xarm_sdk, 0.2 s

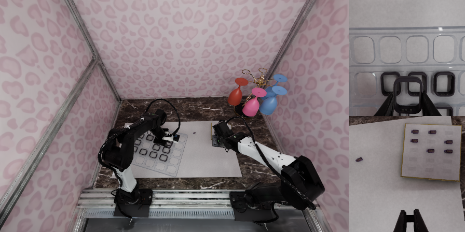R 298 -168 97, 49 3 -87, -3 -100 -5, 12. L 289 140 72, -10 -32 -94, -96 27 1, 37. Camera -117 36 887, 60 6 -79, 4 -100 -5
right.set_servo_cartesian([298.0, -168.2, 96.7, -176.5, -29.1, -3.4])
right.set_gripper_position(111)
left.set_servo_cartesian([288.6, 139.9, 71.9, 179.3, -19.8, -105.6])
left.set_gripper_position(334)

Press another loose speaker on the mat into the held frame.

right.set_servo_cartesian([295.7, -172.9, 104.0, -175.0, -22.9, -2.9])
right.set_gripper_position(0)
left.set_servo_cartesian([289.1, 111.6, 74.5, 180.3, -19.7, -103.2])
left.set_gripper_position(0)
